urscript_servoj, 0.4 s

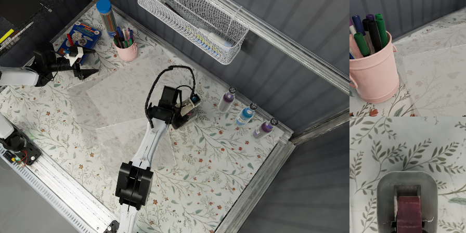R joints 20 132 110 -44 21 37, 526 -167 66, 47 -19 -86, -36 -93 1, 16. L joints 11 108 46 43 46 20, 465 271 114, 78 -58 -24, -62 -78 -10, 84. Camera 244 -343 1120, 23 18 -96, 62 -78 0
servoj([0.3527, 2.3055, 1.9222, -0.7634, 0.3665, 0.6519]) # right
rq_move(210) # right
servoj([0.1861, 1.8876, 0.8008, 0.7452, 0.7966, 0.3496]) # left
rq_move(23) # left

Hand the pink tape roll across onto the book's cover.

servoj([0.3531, 2.2984, 1.9624, -0.8131, 0.3666, 0.6519]) # right
rq_move(255) # right
servoj([0.0743, 1.7535, 0.9228, 0.1825, 0.8839, 0.5875]) # left
rq_move(22) # left
